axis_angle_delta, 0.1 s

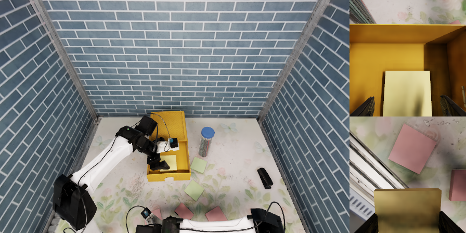R 43 46 102, 18 14 -97, 73 -68 4, 74. L 315 45 208, 4 -59 -80, -100 -8 1, 86. Camera -65 0 888, 68 1 -73, 2 -100 0

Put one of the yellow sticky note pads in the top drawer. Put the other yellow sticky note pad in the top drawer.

right position: 3.9 -0.9 7.2; rotation: 0.65 -0.60 -0.47 3.2; gripper: 6.3
left position: 0.2 1.3 4.7; rotation: -0.17 0.08 0.98 6.8; gripper: 8.7
